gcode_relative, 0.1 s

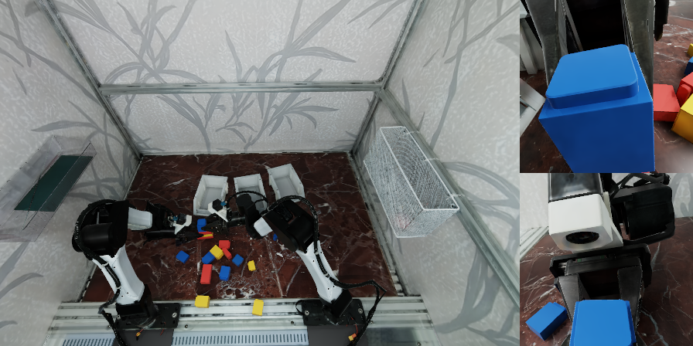R 290 143 86, -13 99 -11, 98 11 -17, 31. L 283 170 41, 9 -96 -28, -100 -10 0, 31. Camera -109 -68 886, 63 0 -78, -2 -100 -1

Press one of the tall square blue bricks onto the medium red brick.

T1 G91 G1 X-1.0 Y0.4 Z0.9 A0.0 B0.0 C0.0 S0.2
T2 G91 G1 X0.0 Y0.0 Z0.0 A0.0 B0.0 C0.0 S0.0
